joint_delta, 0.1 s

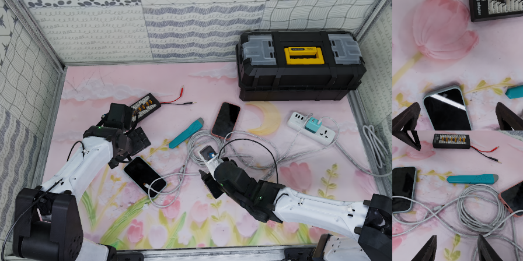R joints 56 86 41 6 16 9, 258 6 112, 63 47 -62, 62 -78 4, 45. L joints -12 92 60 -41 -5 -41, 339 250 78, 29 1 -96, 50 -86 14, 88. Camera -18 42 921, 44 0 -90, -3 -100 -1

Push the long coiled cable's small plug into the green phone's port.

R567593629398490519489 L524560583345552436500
